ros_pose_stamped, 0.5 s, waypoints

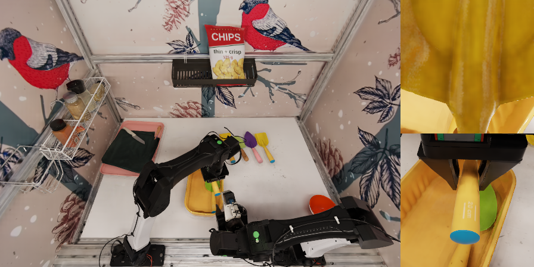R 134 -23 160, 85 23 -47, 27 -96 1, 45. L 258 11 123, 4 3 -100, 28 -96 -1, 21. Camera -130 61 874, 65 0 -76, 0 -100 -1
right_pose: {position: {x: 0.1340, y: -0.0234, z: 0.1595}, orientation: {x: -0.850, y: -0.121, z: -0.508, w: 0.065}}
right_gripper: {position: 0.0451}
left_pose: {position: {x: 0.2580, y: 0.0106, z: 0.1235}, orientation: {x: -0.990, y: -0.139, z: -0.023, w: 0.010}}
left_gripper: {position: 0.0209}

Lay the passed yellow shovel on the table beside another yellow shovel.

right_pose: {position: {x: 0.2081, y: 0.0008, z: 0.1268}, orientation: {x: -0.853, y: -0.098, z: -0.509, w: 0.052}}
right_gripper: {position: 0.0462}
left_pose: {position: {x: 0.2586, y: 0.0108, z: 0.1286}, orientation: {x: -0.990, y: -0.140, z: -0.028, w: 0.005}}
left_gripper: {position: 0.0000}
